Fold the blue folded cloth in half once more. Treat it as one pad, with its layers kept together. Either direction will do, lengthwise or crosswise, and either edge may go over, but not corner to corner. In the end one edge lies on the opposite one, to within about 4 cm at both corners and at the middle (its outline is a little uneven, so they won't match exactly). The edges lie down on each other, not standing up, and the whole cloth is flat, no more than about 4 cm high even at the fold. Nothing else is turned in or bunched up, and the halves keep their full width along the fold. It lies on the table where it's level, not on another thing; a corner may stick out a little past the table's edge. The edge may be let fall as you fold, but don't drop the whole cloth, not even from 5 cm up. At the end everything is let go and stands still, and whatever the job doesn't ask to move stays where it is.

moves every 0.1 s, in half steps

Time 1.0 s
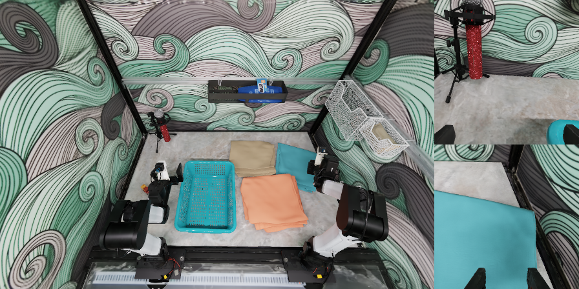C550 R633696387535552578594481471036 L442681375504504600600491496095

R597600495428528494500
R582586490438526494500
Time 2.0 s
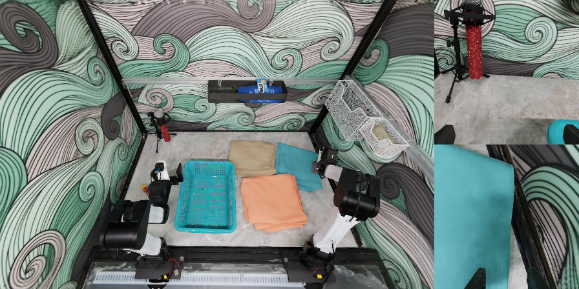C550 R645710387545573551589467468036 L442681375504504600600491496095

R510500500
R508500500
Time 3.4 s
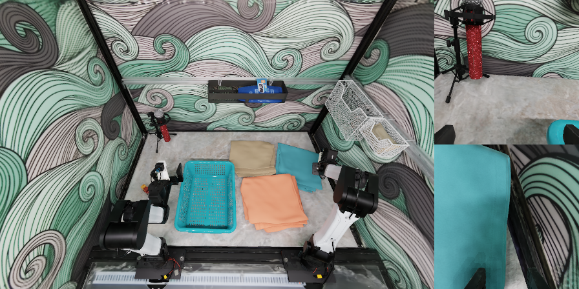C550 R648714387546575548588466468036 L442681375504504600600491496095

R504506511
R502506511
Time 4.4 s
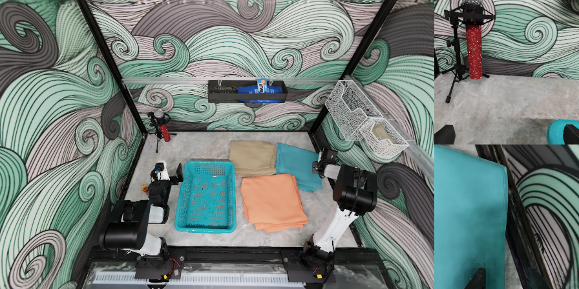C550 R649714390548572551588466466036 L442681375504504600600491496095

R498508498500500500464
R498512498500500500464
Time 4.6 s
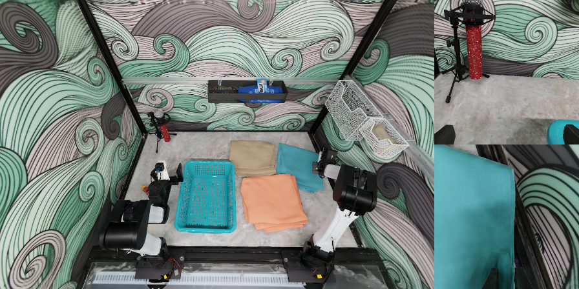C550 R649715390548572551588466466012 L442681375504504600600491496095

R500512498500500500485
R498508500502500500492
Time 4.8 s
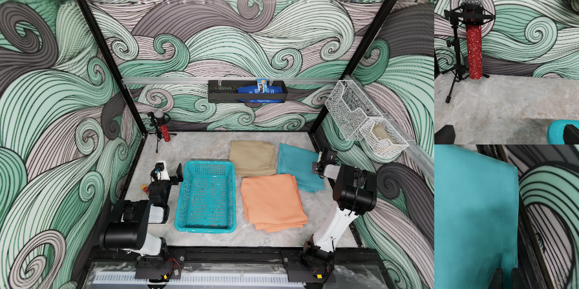C550 R649715390548572550588466466009 L442681375504504600600491496095

R498504500502500500492
R498502500502500500492
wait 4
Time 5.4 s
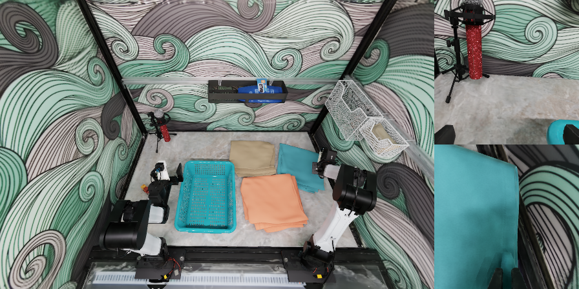C550 R649715390548572550588466466009 L442681375504504600600491496095

hold
hold
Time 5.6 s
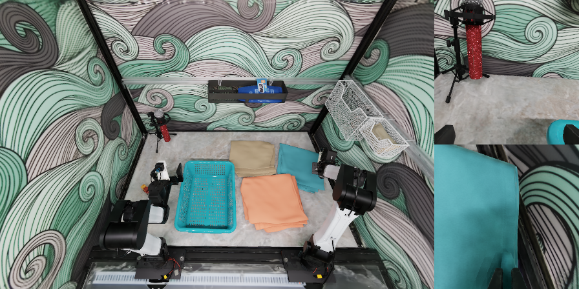C550 R649715390548572551588466466009 L442681375504504600600491496095

hold
hold
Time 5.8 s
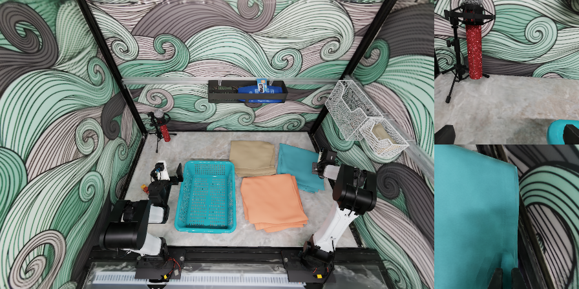C550 R649716390548572551588466466009 L442681375504504600600491496095

hold
R498486500500500500505
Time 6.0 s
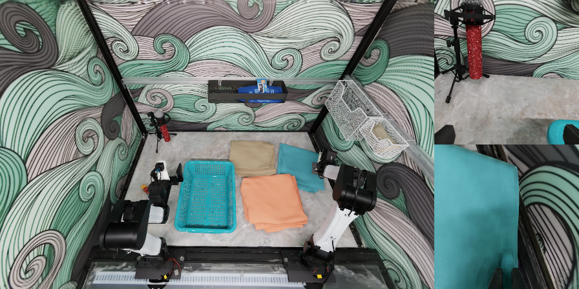C550 R649716390548572551588466466009 L442681375504504600600491496095

R498470500
R494430501498500498500
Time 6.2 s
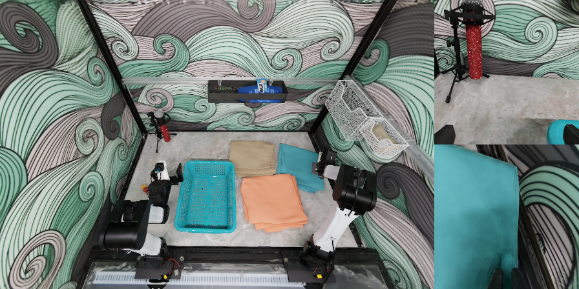C550 R649715389548572551588466466009 L442681375504504600600491496095

R491392502497500495500
R477348509497500487500
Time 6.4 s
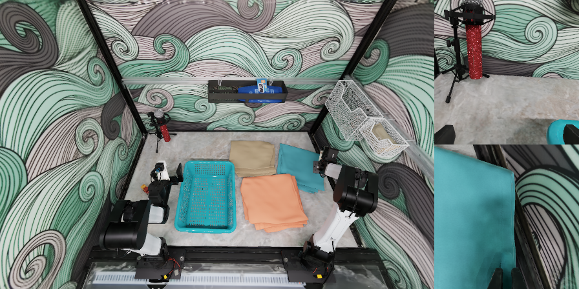C550 R649710389548573549587465466009 L442681375504504600600491496095

R470322514496500481500
R447330519492500474500
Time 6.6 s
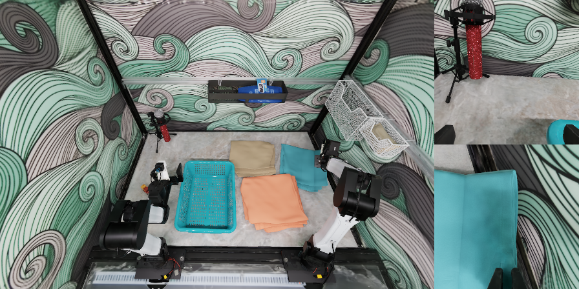C550 R647698392550570550586461467009 L442681375504504600600491496095

R435346516488502471500
R421388515485504466500
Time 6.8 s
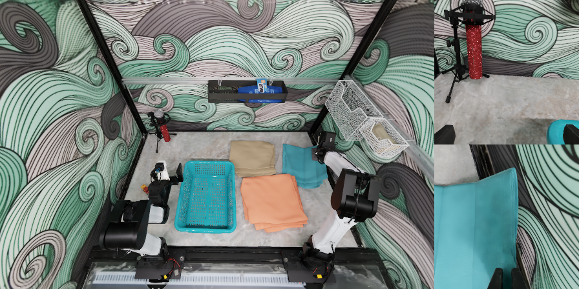C550 R640688396554568550584455470009 L442681375504504600600491496095

R411418513483506465500
R409454514484508464500
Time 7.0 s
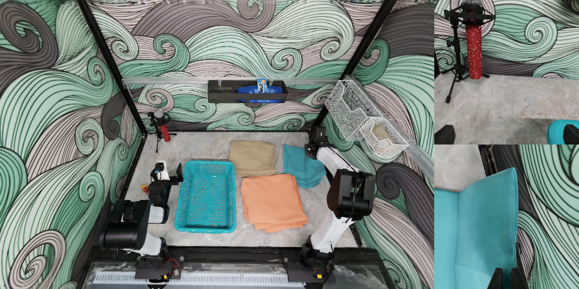C550 R631683399558565549581448473009 L442681375504504600600491496095

R412482519486510462500
R424518520486512460500
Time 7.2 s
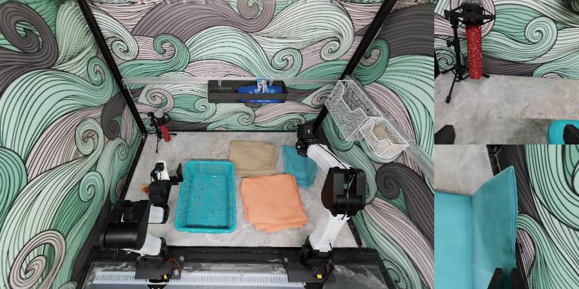C550 R623684401563562547577441476009 L442681375504504600600491496095

R432536518486512460500
R441542517490512463500
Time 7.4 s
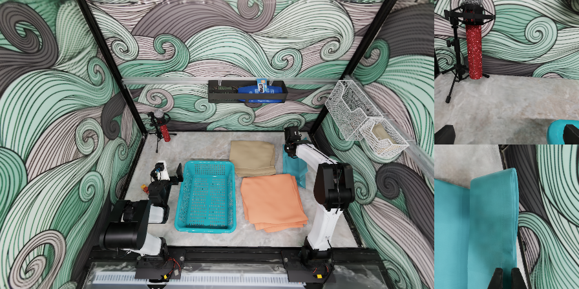C550 R616690403568559543571433479009 L442681375504504600600491496095

R445544518493510466500
R433546524498510471500
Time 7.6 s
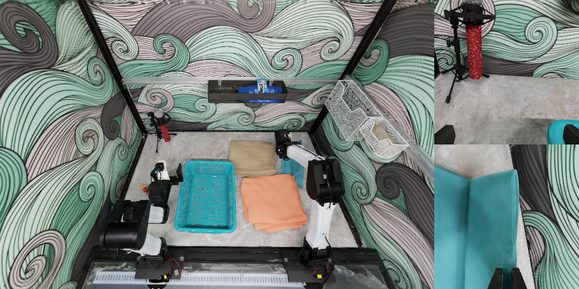C550 R611697405572556541567428480009 L442681375504504600600491496095

R421548531501508478500
R424536530504508484500
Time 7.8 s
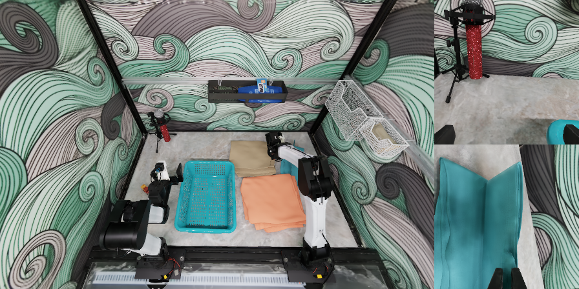C550 R604702409575552541563425480009 L442681375504504600600491496095

R434530522503506488500
R467508503500506490500
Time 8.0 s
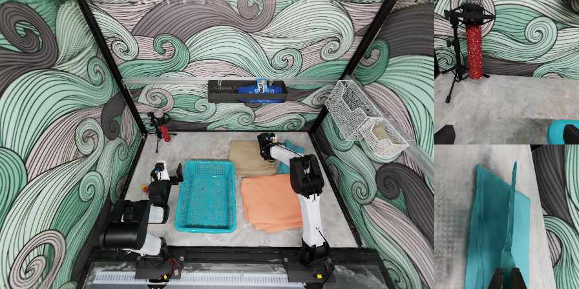C550 R597707411575552542563425479009 L442681375504504600600491496095

R491492494500506492500
R504482491500506492500
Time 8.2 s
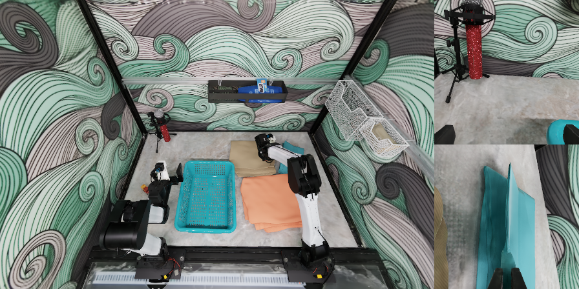C550 R596708411575552541563425479009 L442681375504504600600491496095

R506480493500506492500
R506480493498504491500
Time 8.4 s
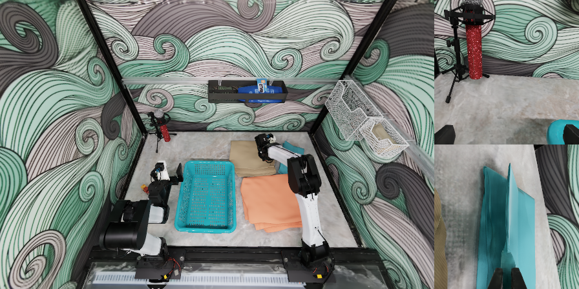C550 R596707411575551541563425478009 L442681375504504600600491496095

R505480495498504491500
R505484495498502491500
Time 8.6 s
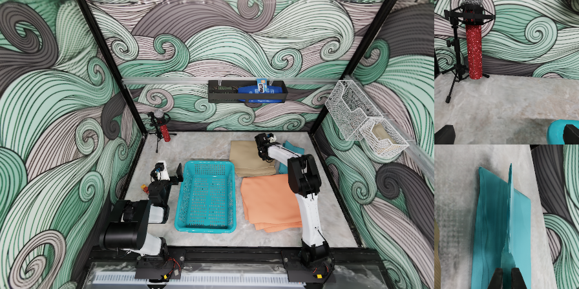C550 R596706411577550540561424478009 L442681375504504600600491496095

R503490497499502494500
R500496498
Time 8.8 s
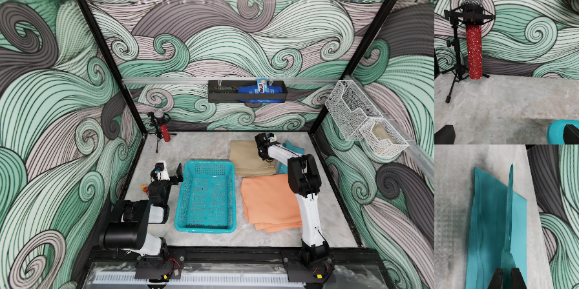C550 R597705410578549540560423478009 L442681375504504600600491496095

hold
hold
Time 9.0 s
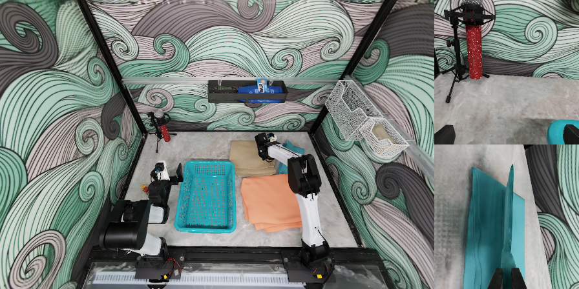C550 R597705410578548539559422477009 L442681375504504600600491496095

hold
hold
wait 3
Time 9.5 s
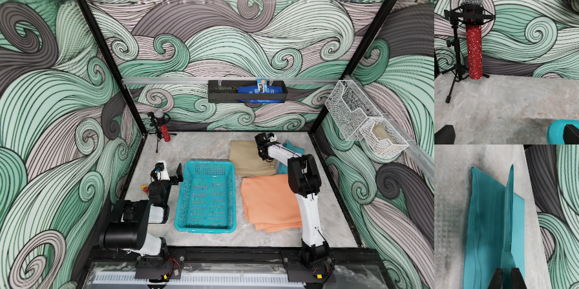C550 R597705410578548539559422477009 L442681375504504600600491496095

R496498499500500502520
R494494499500500502520
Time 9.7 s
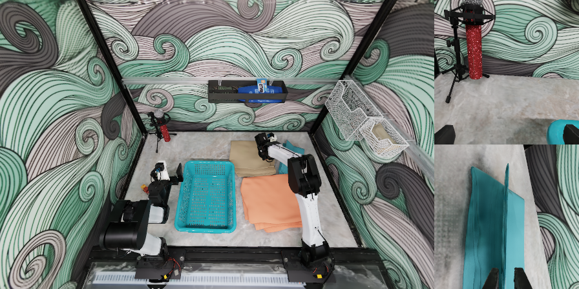C550 R597704410578548539559422478021 L442681375504504600600491496095

R483480492501500506522
R475468484504500511510
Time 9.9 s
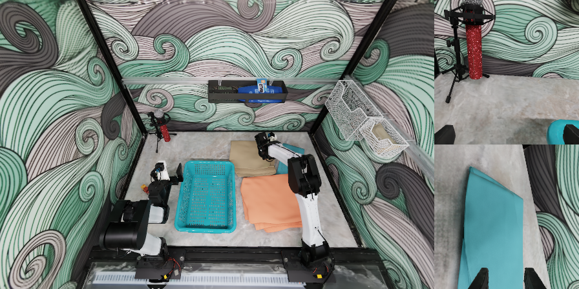C550 R597704410579549538559422477034 L442681375504504600600491496095

R454438459508498520506
R436408438512498529500
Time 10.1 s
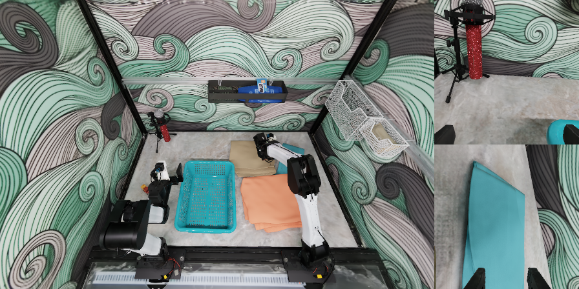C550 R594702407577551538561424478037 L442681375504504600600491496095

R428384420518498537500
R432382409519500541500
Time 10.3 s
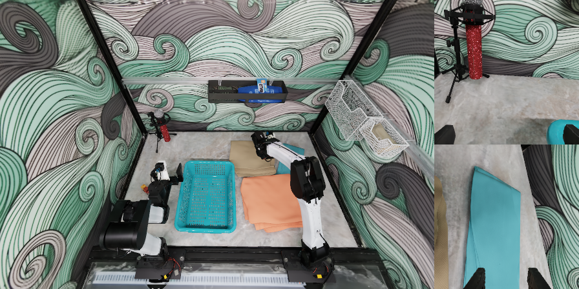C550 R588692402573554542567430474037 L442681375504504600600491496095

R453418418513502534500
R468456431504502528500
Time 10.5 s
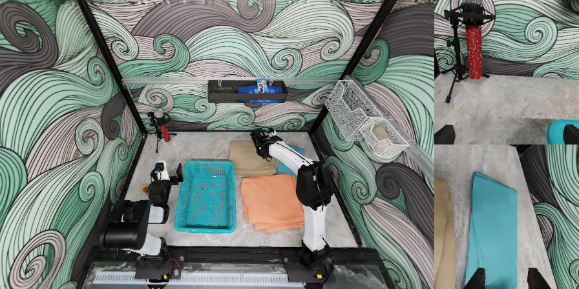C550 R584684397569557545572437470037 L442681375504504600600491496095

R483490455498502518500
R493504468495500513500
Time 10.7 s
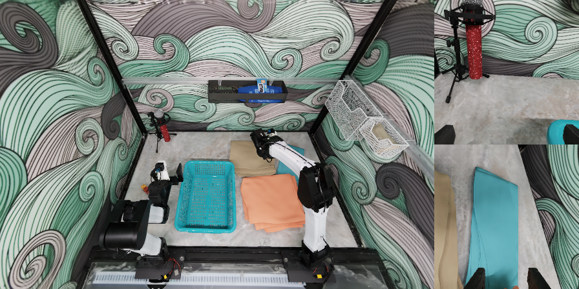C550 R583684395568559544573439470037 L442681375504504600600491496095

R495500478498500510500
R495494485500498508500
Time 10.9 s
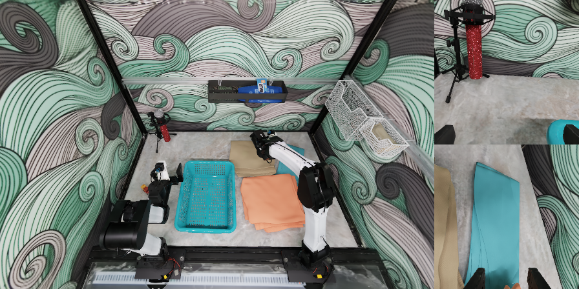C550 R583685394568560543573439471037 L442681375504504600600491496095

R495490487502498509500
R495490487502498509500
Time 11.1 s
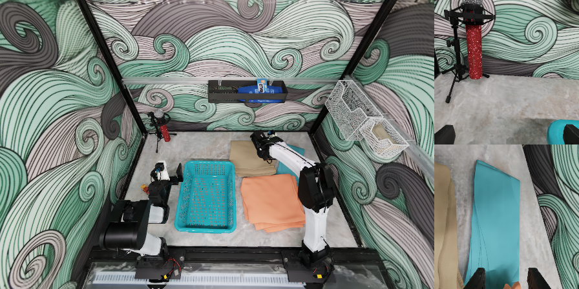C550 R583685393567561543574439471037 L442681375504504600600491496095

R494488492503498507500
R495488497503498505500
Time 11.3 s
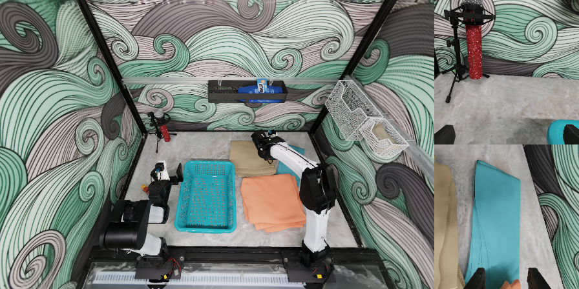C550 R583684392566561544575441471037 L442681375504504600600491496095

R496496499
hold
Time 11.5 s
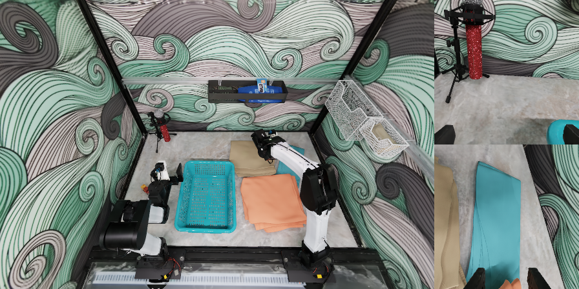C550 R583683392565562544576441471037 L442681375504504600600491496095

hold
hold
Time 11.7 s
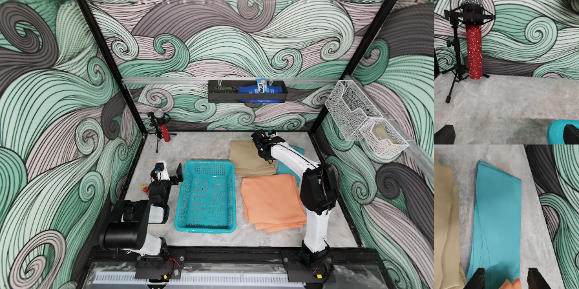C550 R583683392565562544576442471037 L442681375504504600600491496095

hold
hold
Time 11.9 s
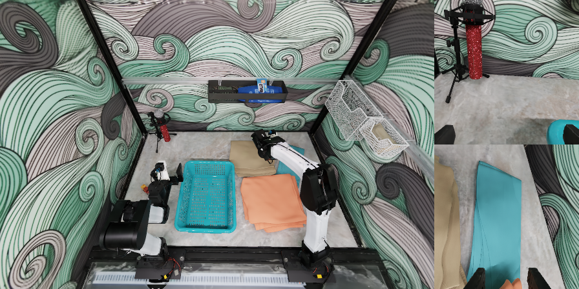C550 R583683392565562544576442471037 L442681375504504600600491496095

hold
hold
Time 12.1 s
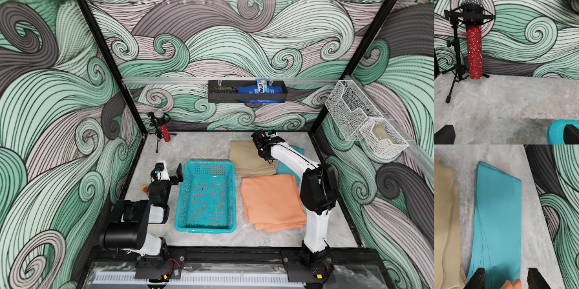C550 R583683392565562544576442471037 L442681375504504600600491496095

hold
hold
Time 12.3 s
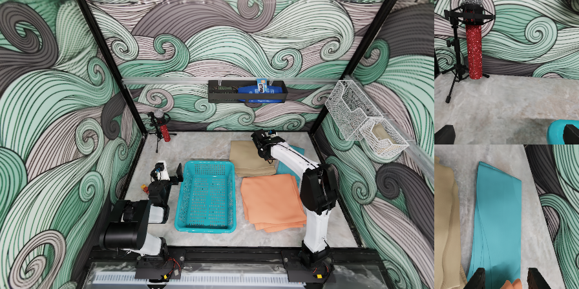C550 R583683392565562544576442471037 L442681375504504600600491496095

hold
hold
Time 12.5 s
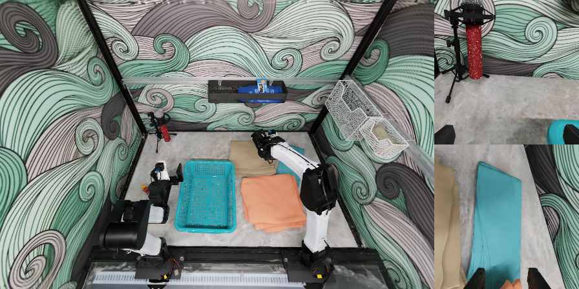C550 R583683392565562544576442471037 L442681375504504600600491496095

hold
hold
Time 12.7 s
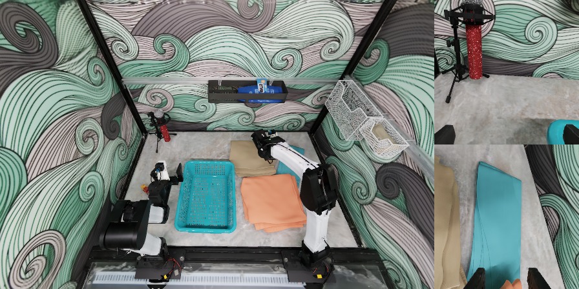C550 R583683392565562544576442471037 L442681375504504600600491496095

hold
hold
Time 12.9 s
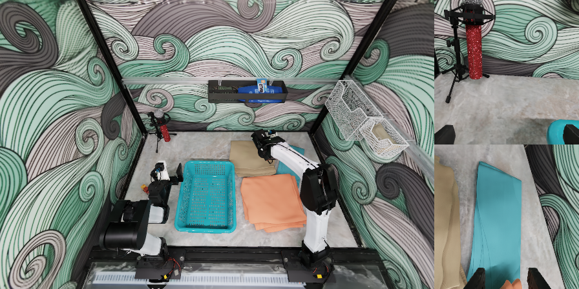C550 R583683392565562544576442471037 L442681375504504600600491496095

done
